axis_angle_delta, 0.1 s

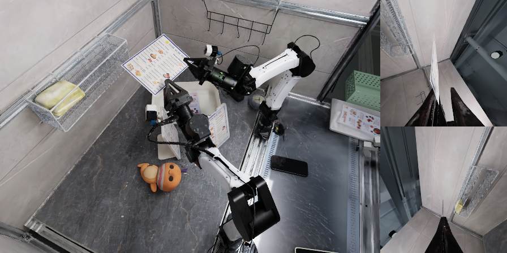R 352 -96 450, 92 12 36, 38 -15 -91, 1. L 360 38 447, 73 -51 45, -42 18 89, 30. Camera 75 510 955, 24 -55 -80, -92 -40 0

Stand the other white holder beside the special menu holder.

right position: -0.4 -0.4 0.8; rotation: -0.11 -0.96 -0.27 0.9; gripper: 0.0
left position: -0.5 2.2 -1.5; rotation: -0.17 0.38 0.91 4.9; gripper: 3.6
